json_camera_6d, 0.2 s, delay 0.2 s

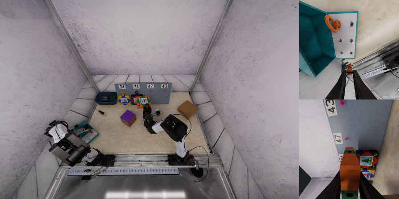R -25 58 897, -5 -75 67, -12 67 74, 30. L -555 319 760, -5 63 78, 80 49 -34, 14. Camera 893, 0 -66 -75
{"right": {"position": [-0.025, 0.058, 0.897], "rotation": [0.992, 0.045, 0.118, -0.117, 0.665, 0.737], "gripper": 0.030}, "left": {"position": [-0.555, 0.319, 0.760], "rotation": [0.594, -0.607, 0.528, 0.803, 0.488, -0.343], "gripper": 0.014}}

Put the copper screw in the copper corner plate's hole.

{"right": {"position": [-0.025, 0.058, 0.897], "rotation": [0.992, 0.046, 0.118, -0.118, 0.665, 0.737], "gripper": 0.000}, "left": {"position": [-0.554, 0.316, 0.757], "rotation": [0.589, -0.610, 0.530, 0.806, 0.491, -0.330], "gripper": 0.000}}
